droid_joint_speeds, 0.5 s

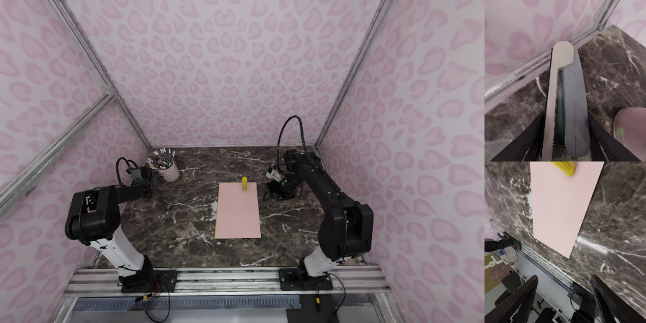R joints 6 96 83 -82 -29 -9, 271 -188 160, -14 48 -87, 22 -84 -50, 73. L joints 13 109 54 9 -18 -28, 437 466 30, 57 45 -69, 71 -69 14, 55. Camera -47 -60 802, 64 0 -77, -1 -100 0

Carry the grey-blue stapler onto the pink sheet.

[0.00, 0.00, 0.00, 0.00, 0.00, 0.00, 0.18, -0.05, -0.37, -0.03, -0.35, -0.05, -0.05, 0.50]
